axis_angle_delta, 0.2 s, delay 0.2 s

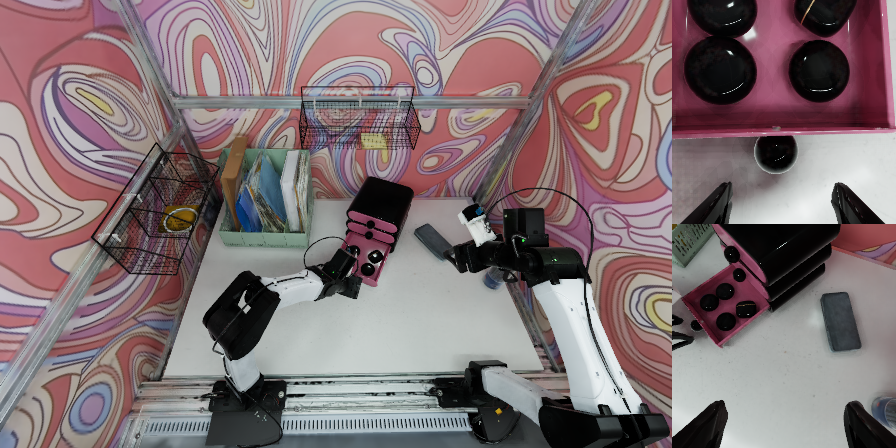R 276 -259 291, 63 26 -73, 38 -93 0, 73. L 314 22 48, 43 -35 -83, -44 -88 15, 62. Camera -127 67 881, 64 -1 -77, -1 -100 0

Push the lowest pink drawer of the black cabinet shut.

right position: 0.0 0.0 0.0; rotation: 0.08 -0.92 0.39 0.1; gripper: 7.3
left position: 0.7 -0.3 -1.0; rotation: -0.66 -0.75 0.11 3.7; gripper: 6.2
